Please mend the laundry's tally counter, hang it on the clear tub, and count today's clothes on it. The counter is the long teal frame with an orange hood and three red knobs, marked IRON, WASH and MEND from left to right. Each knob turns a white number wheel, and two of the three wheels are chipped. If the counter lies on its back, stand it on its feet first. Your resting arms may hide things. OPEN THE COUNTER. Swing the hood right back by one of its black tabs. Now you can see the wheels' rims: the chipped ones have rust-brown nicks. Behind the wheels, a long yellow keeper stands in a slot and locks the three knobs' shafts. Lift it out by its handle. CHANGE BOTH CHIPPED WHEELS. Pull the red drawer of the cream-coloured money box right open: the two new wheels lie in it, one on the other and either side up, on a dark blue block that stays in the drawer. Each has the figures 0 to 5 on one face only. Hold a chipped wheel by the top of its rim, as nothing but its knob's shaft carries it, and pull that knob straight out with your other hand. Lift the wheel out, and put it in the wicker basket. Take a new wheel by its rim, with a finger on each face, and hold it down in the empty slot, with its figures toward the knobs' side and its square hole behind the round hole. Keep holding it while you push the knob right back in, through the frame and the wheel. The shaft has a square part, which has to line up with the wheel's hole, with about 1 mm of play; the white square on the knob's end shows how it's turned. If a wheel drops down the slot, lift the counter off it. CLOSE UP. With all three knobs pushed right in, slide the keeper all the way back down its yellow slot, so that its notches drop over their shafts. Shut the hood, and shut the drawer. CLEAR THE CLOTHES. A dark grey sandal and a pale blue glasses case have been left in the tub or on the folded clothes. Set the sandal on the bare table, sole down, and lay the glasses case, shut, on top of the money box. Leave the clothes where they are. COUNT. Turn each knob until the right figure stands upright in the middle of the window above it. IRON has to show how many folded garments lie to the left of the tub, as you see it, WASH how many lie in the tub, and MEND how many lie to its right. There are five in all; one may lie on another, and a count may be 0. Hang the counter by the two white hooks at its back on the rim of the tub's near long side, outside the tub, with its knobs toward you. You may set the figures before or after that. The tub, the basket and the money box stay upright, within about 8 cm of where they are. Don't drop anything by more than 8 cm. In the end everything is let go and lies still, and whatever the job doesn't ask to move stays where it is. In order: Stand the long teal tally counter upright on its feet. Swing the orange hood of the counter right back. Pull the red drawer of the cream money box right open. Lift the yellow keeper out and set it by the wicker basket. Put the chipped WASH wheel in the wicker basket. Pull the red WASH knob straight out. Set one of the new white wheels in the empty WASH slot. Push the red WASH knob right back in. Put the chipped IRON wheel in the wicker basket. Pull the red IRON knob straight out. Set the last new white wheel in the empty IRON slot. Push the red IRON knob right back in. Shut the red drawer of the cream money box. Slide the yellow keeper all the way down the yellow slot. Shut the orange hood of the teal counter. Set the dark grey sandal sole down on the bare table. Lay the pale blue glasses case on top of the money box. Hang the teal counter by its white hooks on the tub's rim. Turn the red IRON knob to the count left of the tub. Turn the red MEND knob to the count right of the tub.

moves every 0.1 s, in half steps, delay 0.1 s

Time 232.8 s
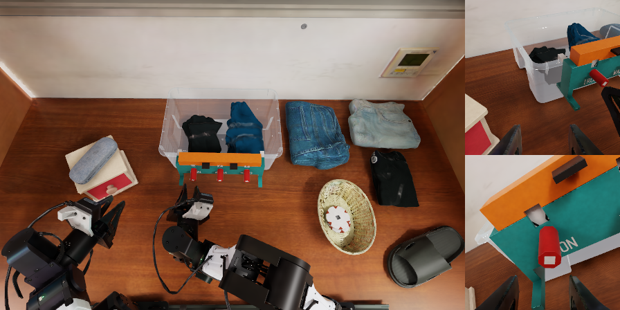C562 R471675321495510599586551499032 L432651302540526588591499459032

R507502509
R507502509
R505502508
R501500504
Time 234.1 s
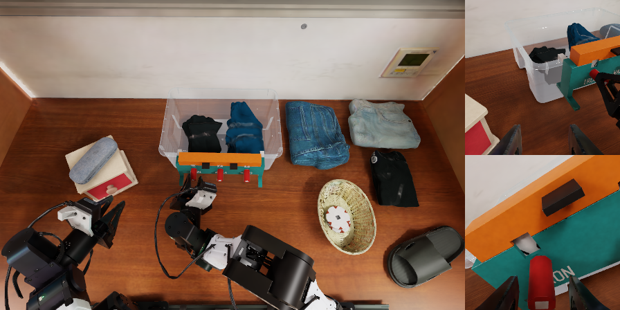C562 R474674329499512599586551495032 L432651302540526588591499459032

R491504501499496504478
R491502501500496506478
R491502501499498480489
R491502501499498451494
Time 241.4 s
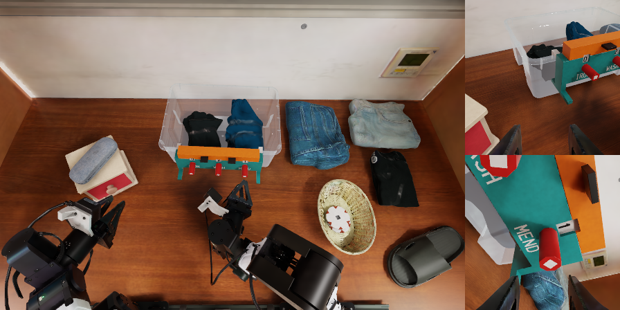C562 R510675323527507596530405499031 L432651302540526588591499459032

R512496491499506491500
R512498491498506493500
R509498493499504496500
R506498494
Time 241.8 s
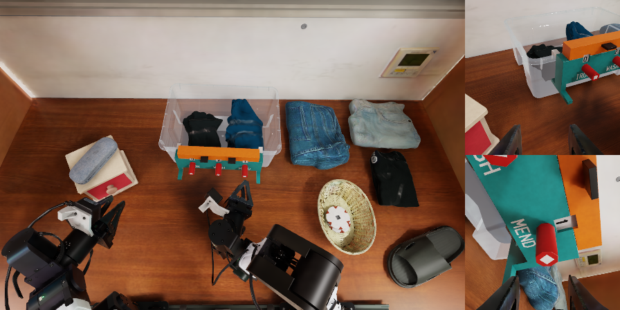C562 R511675322529507595527404499031 L432651302540526588591499459032

R501496496
R498494499
R498494499
R497494501
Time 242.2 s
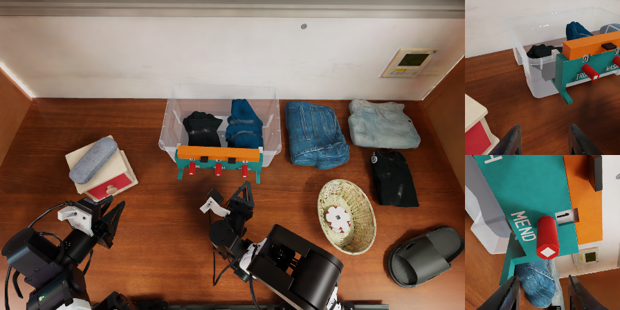C562 R512675322530507595526403499031 L432651302540526588591499459032

R497494501
R497496501
R497496501
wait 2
R501500503500496500500
R504502506500492500500
R503502510499486497500
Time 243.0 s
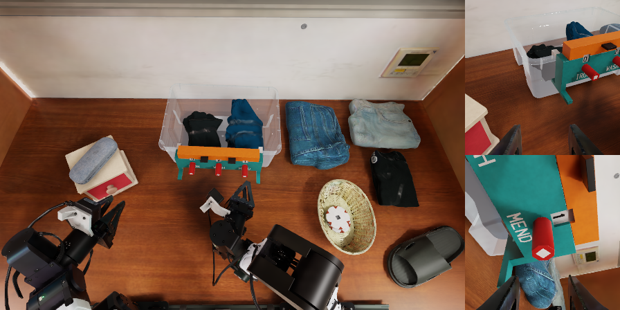C562 R512674322530506595528404497031 L432651302540526588591499459032

R499504515499480496500
R492502516499476496500
R486506514498474493500
R486508521496478492500
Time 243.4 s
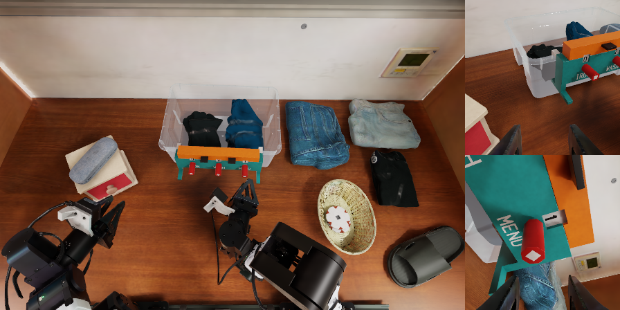C562 R513673324523504597529404498031 L432651302540526588591499459032

R486508527498484495500
R488508521497488497500
R486508522497490497500
R485506524499492497500
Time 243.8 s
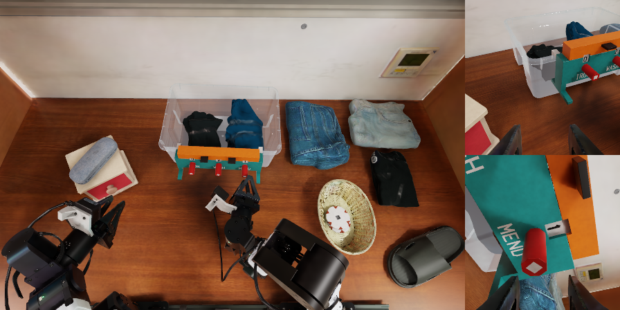C562 R513673326518505598528404499031 L432651302540526588591499459032

R486506527499494497500
R486508522499494497500
R486512522497494497500
R485516524496494494500
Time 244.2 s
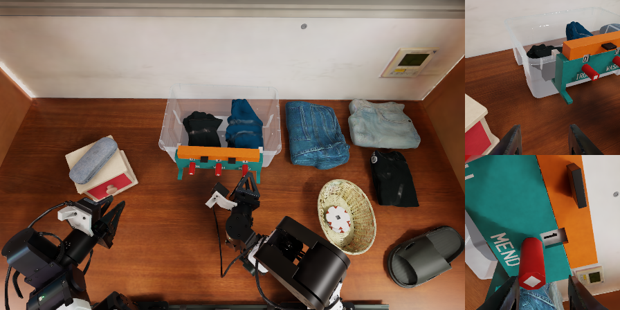C562 R513672328518504598529404499031 L432651302540526588591499459032

R485516529496494494500
R487516525496494494500
R487516519497496497500
R488516515497496497500
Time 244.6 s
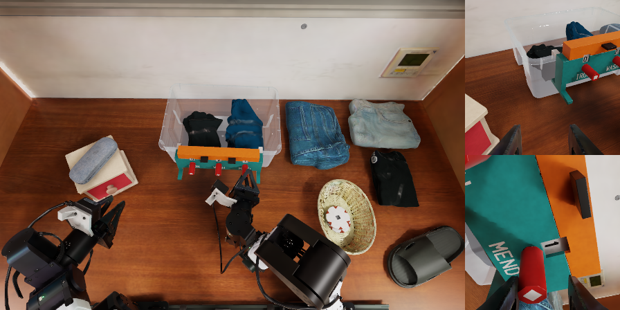C562 R513672330517504598529404499031 L432651302540526588591499459032

R489516513497496497500
R490518511497496497500
R490518511497496497500
R491514507
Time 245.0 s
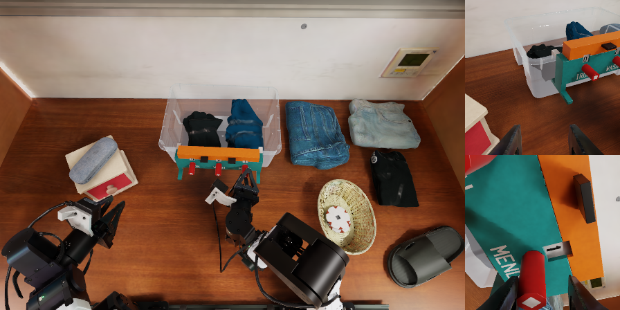C562 R512673331516505599528404500031 L432651302540526588591499459032

R494508504
R497504503
R499504502
hold
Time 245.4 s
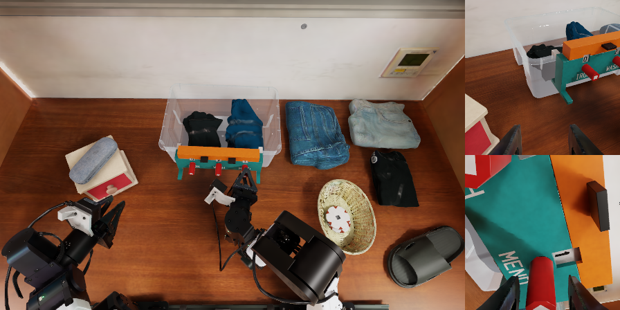C562 R511674332515505599528404501031 L432651302540526588591499459032

hold
hold
R500500500499502496479
R500498500499502491479
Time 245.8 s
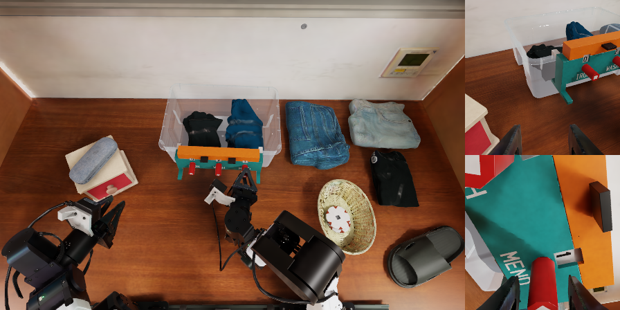C562 R511674332515505599527404501021 L432651302540526588591499459032

R501496498501502520489
R501496496503502550494
R504494495504502578494
R504494495504500595494
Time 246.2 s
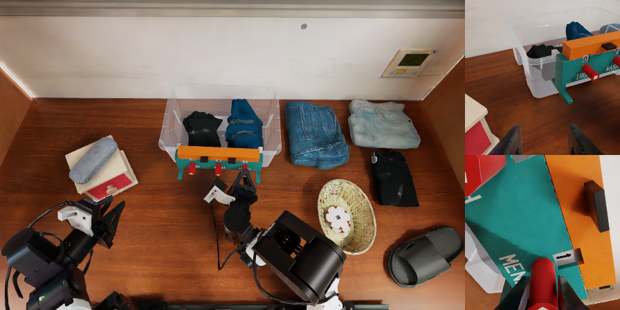C562 R511674332515507599540409501017 L432651302540526588591499459032

R504496495505500604490
R505500493506500608490
R505500493504500612504
R505502493504498612500
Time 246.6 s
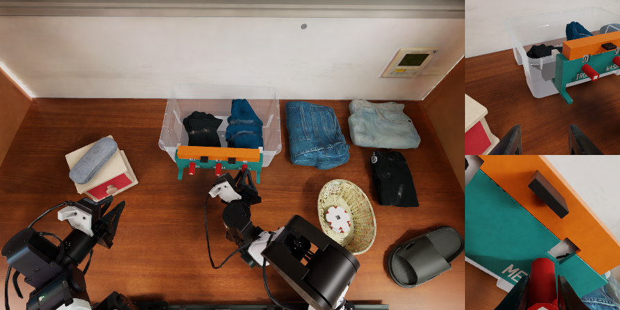C562 R511674333512512599578438498017 L432651302540526588591499459032

R505504493504498612500
R505506493502498611500
R505506493500498611490
R505508493500498611490
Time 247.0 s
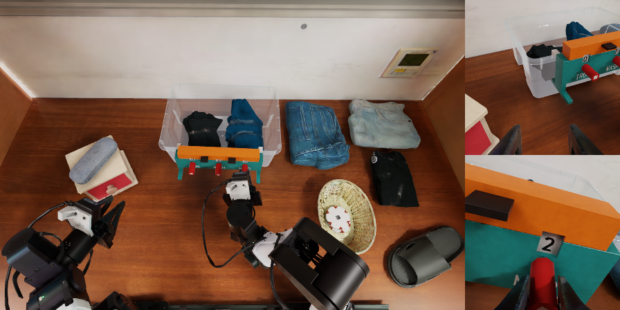C562 R512674333505514599600493496017 L432651302540526588591499459032

R503508491499498608504
R503510491499496608500
R502508490501496615500
R497504490500494623490
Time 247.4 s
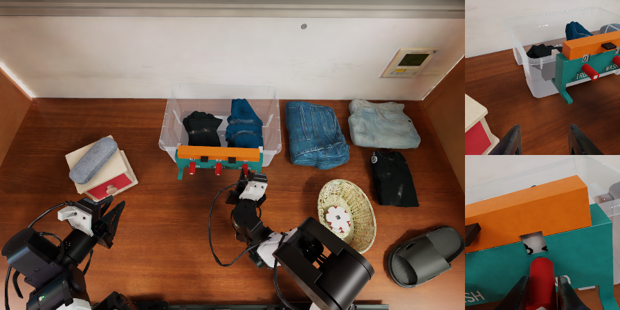C562 R512674333499513599592539496017 L432651302540526588591499459032

R497506490499496591490
R496506492497496556504
R496506492498496529500
R497504490498496516500
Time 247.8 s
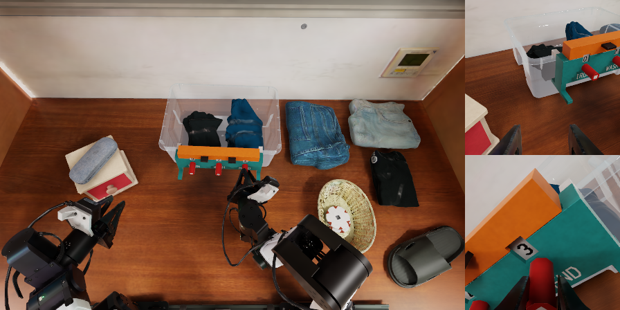C562 R512674333495511599573569496017 L432651302540526588591499459032

R497506490498494510516
R495506492498494506515
R494506475497494501510
R498504459
